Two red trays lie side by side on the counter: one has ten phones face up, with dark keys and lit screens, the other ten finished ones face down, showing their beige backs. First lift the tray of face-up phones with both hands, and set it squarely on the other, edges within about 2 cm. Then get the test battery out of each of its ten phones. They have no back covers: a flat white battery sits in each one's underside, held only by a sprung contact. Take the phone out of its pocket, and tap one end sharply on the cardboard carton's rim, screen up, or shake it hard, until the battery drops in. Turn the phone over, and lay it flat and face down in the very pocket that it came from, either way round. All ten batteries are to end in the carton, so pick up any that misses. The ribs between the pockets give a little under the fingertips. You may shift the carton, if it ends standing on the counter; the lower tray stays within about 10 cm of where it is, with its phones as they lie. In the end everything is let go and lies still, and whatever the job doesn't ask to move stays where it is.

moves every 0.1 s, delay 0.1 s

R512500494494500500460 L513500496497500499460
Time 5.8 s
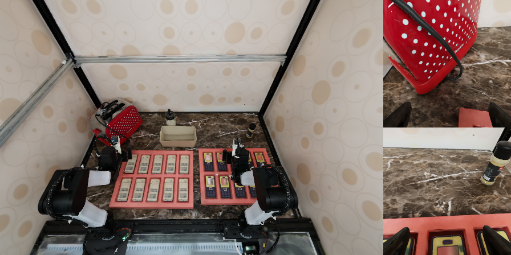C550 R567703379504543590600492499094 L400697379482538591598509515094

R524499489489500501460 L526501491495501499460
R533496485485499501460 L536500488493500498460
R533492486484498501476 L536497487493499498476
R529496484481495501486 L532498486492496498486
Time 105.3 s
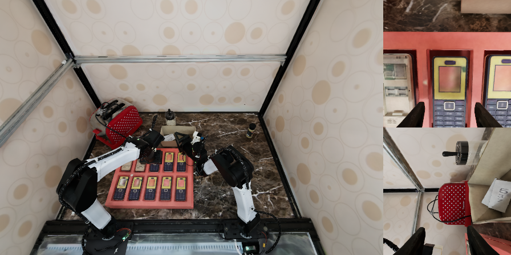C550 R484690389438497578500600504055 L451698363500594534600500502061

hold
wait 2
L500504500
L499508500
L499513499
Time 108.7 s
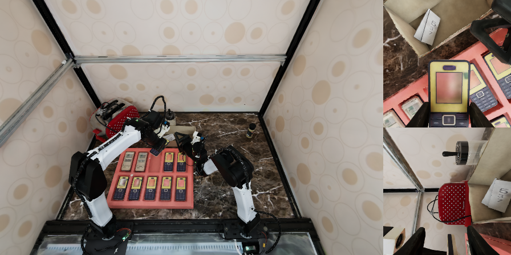C550 R484690389438497578500600504055 L461682377517594530583503444048

R487500489500496500500 L503497497497516499490
R484500486500496500500 L500499492497510499490
R486500488500496500500 L500499494497506498490
R488500490500497500500 L500498496498504498490
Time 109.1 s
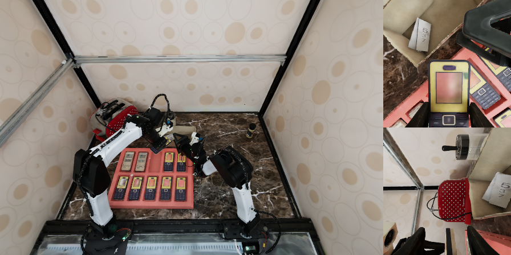C550 R481690387436497577500600504055 L462682378520594526574503433048

R491499492501497500500 L500498497498503497490
R490499492 L500498498499502498490
R489499491500497500500 L500498498
R490500492 L501498499
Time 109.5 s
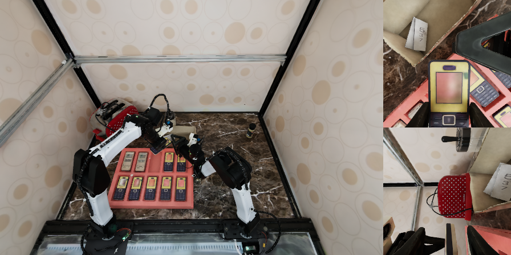C550 R479690385434497575500600504055 L462682377522594524573501431048

R491500492500497500500 L501498499
R491500493
R493500494
R495500496
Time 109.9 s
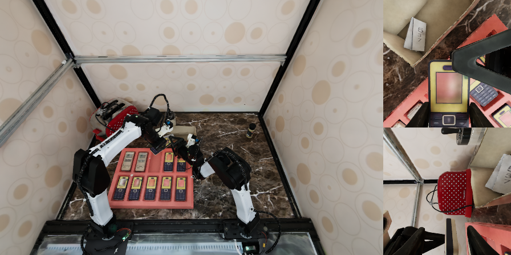C550 R476690383432497573500600504055 L462682377523594524572500431048

R496500497
R498500498
R498500498
R497500498
R498500498
R498500499
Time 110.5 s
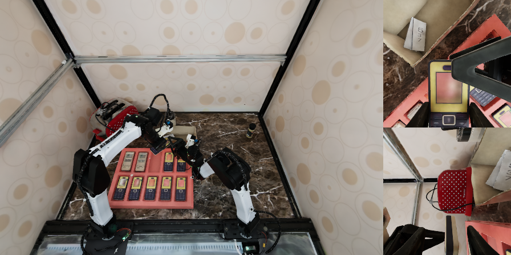C550 R475690382431497573500600504055 L462682377523594524572500431048

hold
hold
hold
R500503499499500502488
R500506497497499505488
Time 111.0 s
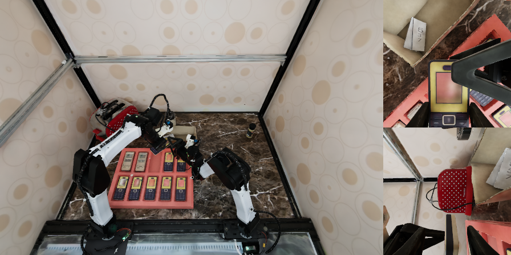C550 R475690381431497573500600505053 L462682377523594524572500431048

R501506497497499505478
R501504497497500504484
R500500498498500503492
R500498499
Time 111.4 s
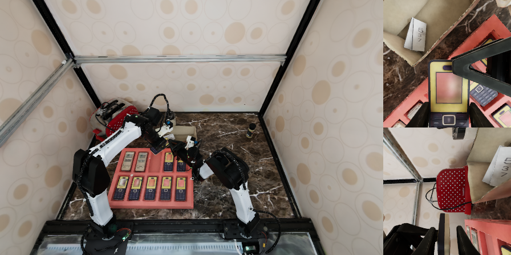C550 R475692381431497572498600502029 L462681377523594524572500431048

hold
hold
hold
hold
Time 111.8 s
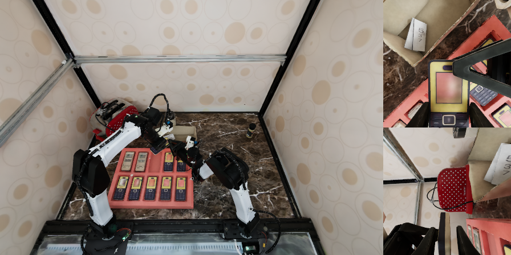C550 R475691381431496572496600502028 L462681377523594524572500431048

R501500500500500500471
R500500500500500500471
R500501500500500499487
R500501501500500500487
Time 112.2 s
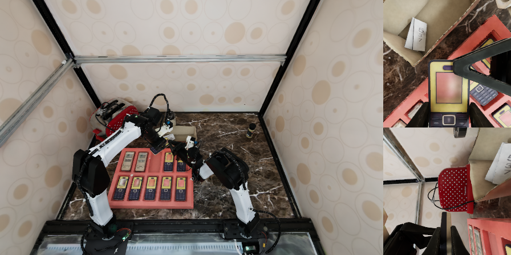C550 R475691380431495572495600502014 L462681377523594524572501431048

R500501501500500500487
L500501500500500500517
L500501500500500500517
L500501500500500500513
hold
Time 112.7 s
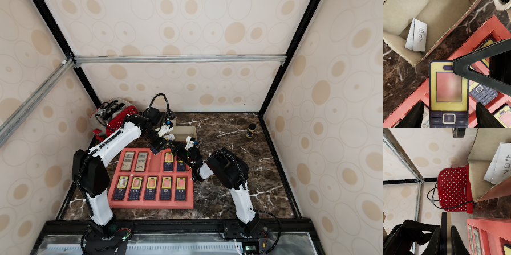C550 R475692380431496572496600501014 L462681377523594525572501431064

R500498500
R500498500 L499502499
R501498500 L499487499
R501498500 L499472499
R500498500 L500463499
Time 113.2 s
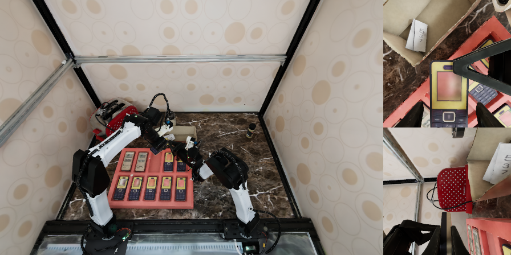C550 R475692380431496572496600501014 L463679377523594525572501431064

L489464499500499498500
R500498500 L477475496499497498500
R501498500 L474487494498497498500
R502498512498504499490 L473479496501498496500
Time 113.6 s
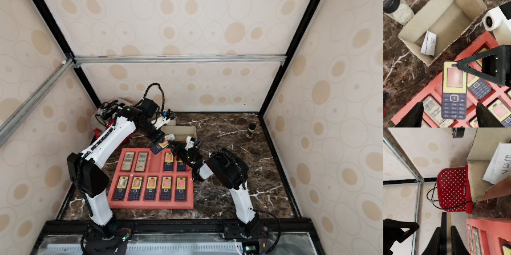C550 R475692380431496572496600501014 L459667379525592531575502434064

R503498523495507498490 L475473496504499494500
R502497525494507498490 L480478496502500495500
R504495532494510499490 L479477497503500495500
R506497534492511499490 L478476498503500494500
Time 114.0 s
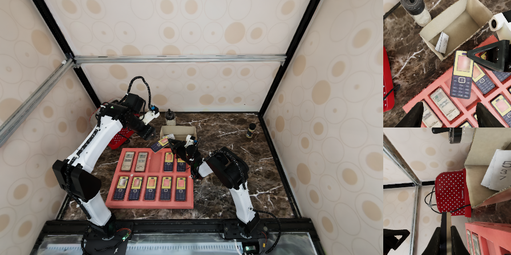C550 R475692384434500575498600498014 L450658379527589538579502438064

R505498530493510499490 L482478499503501495500
R506501533491511498490 L490483499503502496500
R507506537490512497490 L500491497501504497500
R506507529491510497490 L503497497499504498500
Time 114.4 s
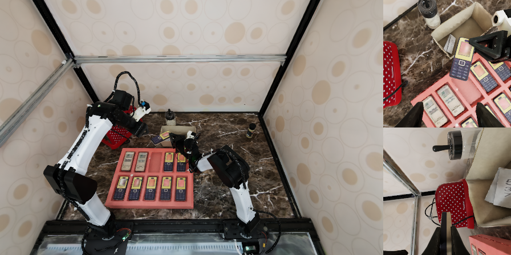C550 R476690393441505580498600493014 L443652380529586542581501441064

R507510529491510497490 L504499497499504499500
R507513526490510497490 L504499498499504499500
R505511527491510497490 L504499498499504499500
R505507521494508498490 L503500499
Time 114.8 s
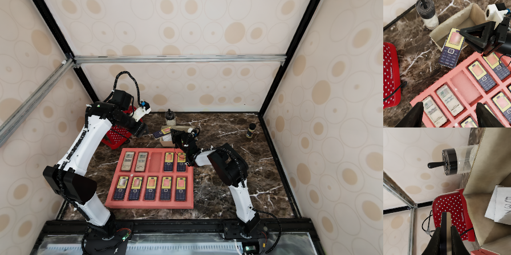C550 R477692400448512585499599485014 L444652379531586541580501440064

R505506518495507498490 L503502500
R504506516495506499490 L501503500
R504504517495506499490 L501503501
R504502516496506499490 L500504502
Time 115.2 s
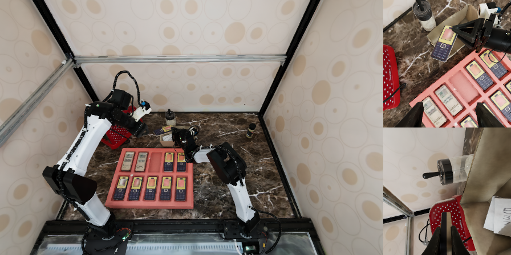C550 R477694405453517587500598481014 L444651378532585541578500438064

R504501515497506499490 L500504502
R504502515497505500490 L500504502
R503503514497505500490 L500503501
R504502513497505500490
